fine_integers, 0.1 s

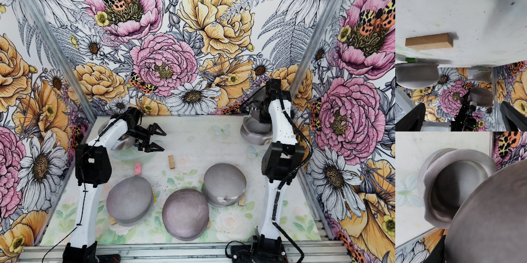R 525 -431 199, 43 -20 -88, 86 -22 47, 43. L 486 65 105, -6 -84 -54, 100 -6 -1, 93. Camera -121 -67 862, 66 -4 -75, -6 -100 0
52499,-43069,19941,21380,16253,3198,4275,48622,6476,10524,16736,15792,-9218,9340

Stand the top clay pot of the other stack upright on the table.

52186,-39122,20978,20308,17298,4829,3854,48608,6479,10523,16729,15804,-9247,9340
